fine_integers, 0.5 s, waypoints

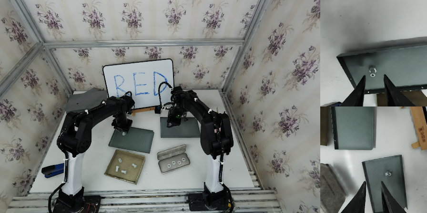R 375 -130 104, 5 36 -93, 98 -18 -2, 28. L 368 131 43, 0 4 -100, -31 -95 -4, 34. Camera -146 -66 863, 65 -2 -76, -2 -100 0
37520,-13029,10370,-21960,-18327,-3969,2769,36842,13064,4312,-30588,4863,60,3401

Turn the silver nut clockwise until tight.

37519,-13046,10383,-21956,-18330,-3995,2818,36356,13577,2281,-30601,4926,219,3364
